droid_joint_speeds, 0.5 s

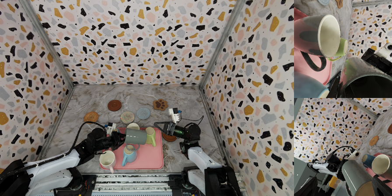R joints 6 62 15 62 -66 76, 224 -127 248, 29 95 11, 49 -5 -87, 91. L joints -44 61 19 21 20 -82, 195 37 145, 40 -85 -34, 13 -31 94, 10. Camera -137 -56 886, 65 -2 -76, -1 -100 2

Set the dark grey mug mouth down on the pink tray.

[0.23, 0.00, 0.03, -0.11, 0.12, -0.08, 0.00, 0.12, 0.02, -0.10, 0.40, 0.15, -0.15, 1.00]
